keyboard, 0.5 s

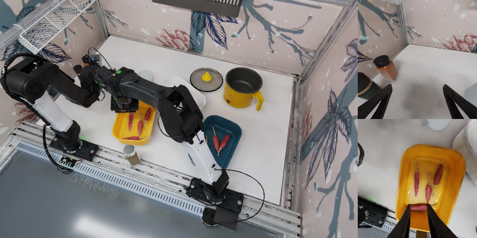R -209 719 533, -8 96 28, 100 6 7, 32. L -354 729 774, 0 27 96, 100 2 -1, 95. Camera 842, 0 83 56, 100 0 0

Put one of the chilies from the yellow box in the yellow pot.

R> a10 f54 w10 k3 e1 l2 x1
